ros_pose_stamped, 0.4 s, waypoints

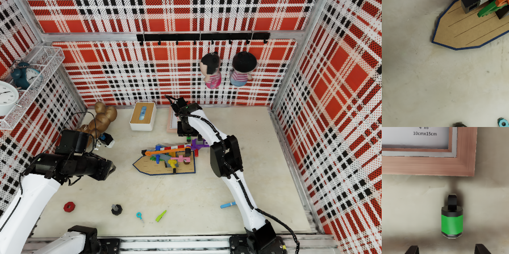R 497 -52 65, 28 3 -96, 0 -100 -3, 44. L 236 242 214, 44 -22 -87, -43 -90 0, 43. Camera -133 -64 879, 64 0 -77, -1 -100 -1
right_pose: {position: {x: 0.4972, y: -0.0518, z: 0.0647}, orientation: {x: -0.990, y: 0.001, z: -0.141, w: 0.017}}
right_gripper: {position: 0.0439}
left_pose: {position: {x: 0.2357, y: 0.2424, z: 0.2140}, orientation: {x: 0.943, y: -0.215, z: 0.249, w: 0.058}}
left_gripper: {position: 0.0426}

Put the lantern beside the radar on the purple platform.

right_pose: {position: {x: 0.5042, y: -0.0530, z: 0.0264}, orientation: {x: -0.991, y: -0.001, z: -0.135, w: 0.013}}
right_gripper: {position: 0.0440}
left_pose: {position: {x: 0.2355, y: 0.2427, z: 0.2144}, orientation: {x: 0.943, y: -0.213, z: 0.250, w: 0.058}}
left_gripper: {position: 0.0424}
